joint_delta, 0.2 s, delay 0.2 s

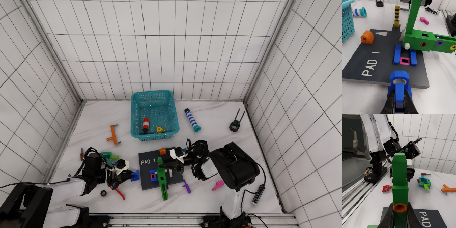R joints 26 105 27 80 -76 -4, 211 -20 152, -20 98 0, 98 20 8, 14. L joints -12 73 11 15 54 38, 197 123 64, 22 -88 -43, -96 -27 6, 10. Camera -123 -60 886, 65 0 -76, 0 -100 0

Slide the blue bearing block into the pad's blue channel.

R500500500500500500486 L442671460873529399490
